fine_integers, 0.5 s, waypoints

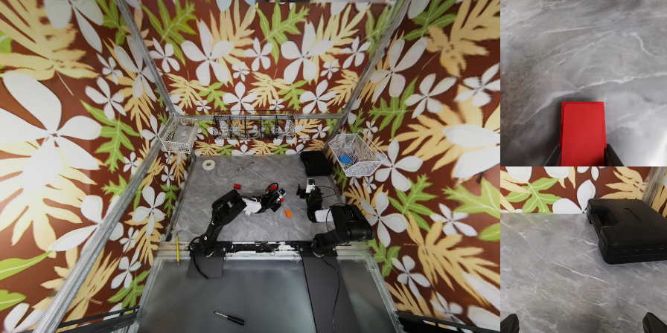R 358 -307 106, 95 -12 -29, -10 -99 6, 93. L 287 -122 19, 42 -58 -69, -81 -59 0, 31. Camera -138 52 922, 64 2 -77, 0 -100 -2
35763,-30739,10633,24386,-736,17991,9297,28692,-12174,1891,23217,-11783,9870,3072

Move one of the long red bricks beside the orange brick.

35764,-30738,10635,24385,-737,17992,9300,25313,-9346,8200,23119,-11680,10043,0
